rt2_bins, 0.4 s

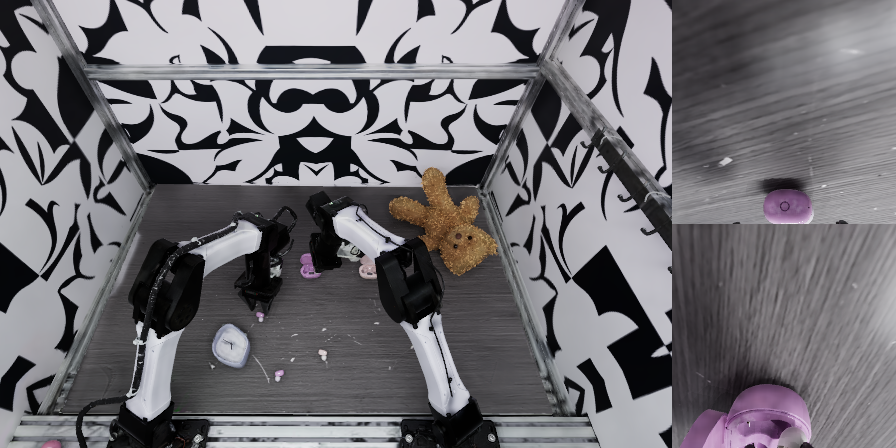R 406 -19 42, -1 26 -97, -97 -22 -5, 19. L 288 128 32, -34 7 -94, -31 -95 4, 38. Camera -116 -61 891, 62 -1 -78, 0 -100 1

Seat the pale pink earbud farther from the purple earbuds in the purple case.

0 128 128 119 129 128 128 213 126 129 122 128 128 128 155
